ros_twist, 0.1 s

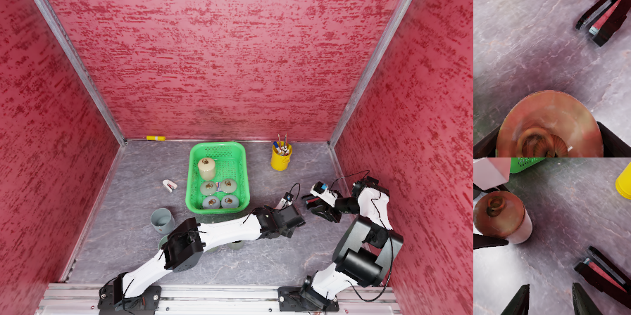R 290 -368 136, 31 56 -77, 87 -50 -1, 38. L 272 -230 75, 54 -30 -79, -50 -87 0, 83. Camera -96 -51 923, 62 0 -78, 1 -100 1

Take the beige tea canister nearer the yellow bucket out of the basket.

right_twist: {linear: {x: 0.000, y: 0.000, z: 0.000}, angular: {x: 0.00, y: 0.00, z: 0.00}}
right_gripper: {position: 0.038}
left_twist: {linear: {x: -0.005, y: 0.000, z: 0.006}, angular: {x: 0.00, y: 0.00, z: 0.00}}
left_gripper: {position: 0.042}
